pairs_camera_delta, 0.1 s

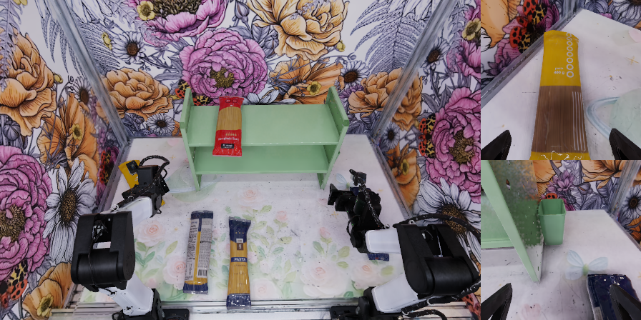R 371 98 941, 7 -53 85, 100 6 -4, 94. L -347 104 962, -45 -7 89, 81 -45 37, 94. Camera 894, 0 -64 -77

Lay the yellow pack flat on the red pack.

R: position x=+0 y=+0 z=+0 | L: position x=-1 y=+5 z=+3 rotation rx=-0.5 ry=+0.2 rz=+0.0 grip=+1
